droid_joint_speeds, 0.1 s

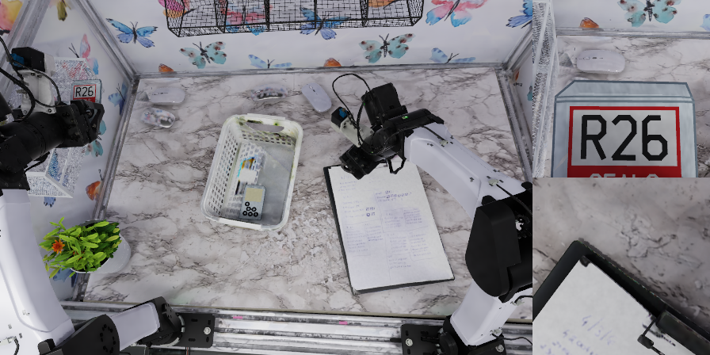R joints 21 110 84 -44 -9 -24, 396 -120 102, 26 28 -92, 72 -69 -1, 75. L joints 22 78 101 -63 18 11, 337 386 391, 79 -1 -61, 2 -100 4, 57. Camera 0 -5 854, 41 12 -90, 5 -99 -11

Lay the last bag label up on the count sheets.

[0.92, 0.03, 0.34, -0.49, 0.72, 1.38, 0.20, 0.89, 0.59, 0.53, -0.22, 0.56, 0.55, 0.51]
